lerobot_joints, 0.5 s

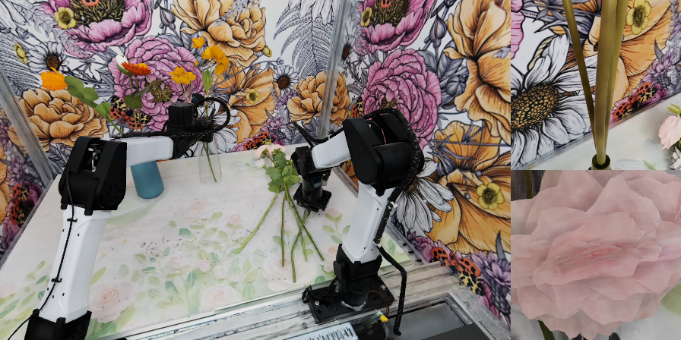R joints 2 92 47 -34 14 46, 294 -336 24, 21 -23 -95, -72 -70 1, 17. L joints -31 132 108 12 -1 0, 585 -43 232, 85 -49 -20, -50 -87 -2, 4. Camera -284 7 633, 80 -20 -57, -25 -97 0
{"right_j1.pos": 2.1, "right_j2.pos": 92.3, "right_j3.pos": 47.4, "right_j4.pos": -33.8, "right_j5.pos": 13.7, "right_j6.pos": 45.9, "right_grip.pos": 18, "left_j1.pos": -30.6, "left_j2.pos": 131.7, "left_j3.pos": 107.7, "left_j4.pos": 12.5, "left_j5.pos": -0.7, "left_j6.pos": 0.1, "left_grip.pos": 4}

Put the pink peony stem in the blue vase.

{"right_j1.pos": 2.1, "right_j2.pos": 92.3, "right_j3.pos": 47.4, "right_j4.pos": -33.8, "right_j5.pos": 13.7, "right_j6.pos": 45.9, "right_grip.pos": 18, "left_j1.pos": -30.4, "left_j2.pos": 132.7, "left_j3.pos": 107.9, "left_j4.pos": 10.4, "left_j5.pos": -1.3, "left_j6.pos": 1.4, "left_grip.pos": 0}
